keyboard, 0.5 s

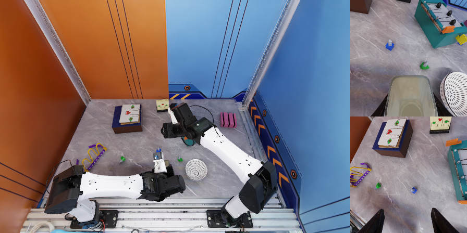R -28 636 461, -49 73 49, 86 32 39, 63. L -45 755 326, 9 60 79, 97 -23 6, 45. Camera 879, 0 76 65, 100 0 0

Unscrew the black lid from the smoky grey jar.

R> d10 r7 w14 k15 e11 j3 L> a11 r5 w20 k17 q3 l12 x10
